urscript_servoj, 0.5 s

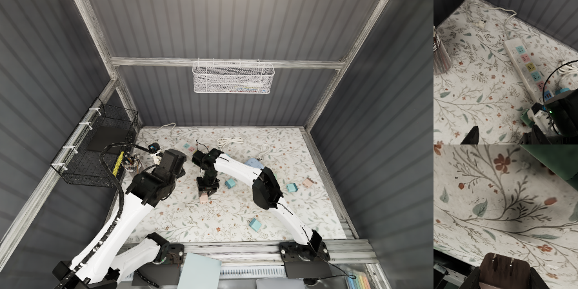R joints 52 146 134 -78 -26 40, 243 126 57, -36 26 -90, 14 -94 -32, 41. L joints -31 58 67 -57 -31 -48, 265 248 287, 75 16 -65, 39 -89 23, 48. Camera -112 80 887, 63 -2 -78, -2 -100 1
servoj([0.9052, 2.5530, 2.3329, -1.3583, -0.4515, 0.7057]) # right
rq_move(143) # right
servoj([-0.5332, 1.0114, 1.1687, -1.0029, -0.5364, -0.8448]) # left
rq_move(125) # left

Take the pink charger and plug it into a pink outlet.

servoj([0.7260, 2.4466, 2.2077, -1.3341, -0.7889, 0.8056]) # right
rq_move(254) # right
servoj([-0.7622, 1.0946, 1.0779, -0.8894, -0.7304, -1.1533]) # left
rq_move(128) # left
